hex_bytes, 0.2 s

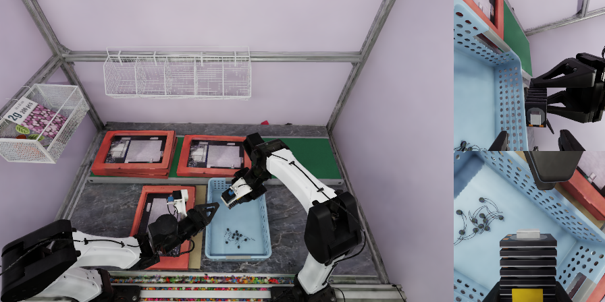R 45 721 387, -42 90 -10, -61 -20 77, 36. L -39 716 338, 73 17 66, 30 -95 -9, 45. Camera 873, 1 78 63, 100 -1 0

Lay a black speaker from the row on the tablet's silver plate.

7FD8017FF8037F2809BA98087ED81C82980480E83F
